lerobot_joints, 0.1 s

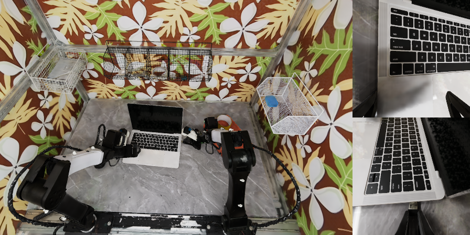R joints 7 124 72 -14 -51 -64, 416 -116 17, 15 80 -59, 99 -16 3, 13. L joints -15 92 42 -6 10 -20, 339 179 32, 46 -31 -83, -7 -95 32, 94. Camera -88 -75 888, 61 1 -79, 3 -100 0
{"right_j1.pos": 7.0, "right_j2.pos": 124.2, "right_j3.pos": 71.9, "right_j4.pos": -14.2, "right_j5.pos": -51.3, "right_j6.pos": -63.6, "right_grip.pos": 13, "left_j1.pos": -15.5, "left_j2.pos": 92.3, "left_j3.pos": 41.6, "left_j4.pos": -6.1, "left_j5.pos": 9.8, "left_j6.pos": -19.7, "left_grip.pos": 100}

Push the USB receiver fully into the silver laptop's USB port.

{"right_j1.pos": 7.3, "right_j2.pos": 125.2, "right_j3.pos": 72.6, "right_j4.pos": -16.4, "right_j5.pos": -52.0, "right_j6.pos": -65.0, "right_grip.pos": 6, "left_j1.pos": -16.0, "left_j2.pos": 92.3, "left_j3.pos": 41.5, "left_j4.pos": -5.8, "left_j5.pos": 9.9, "left_j6.pos": -19.8, "left_grip.pos": 100}
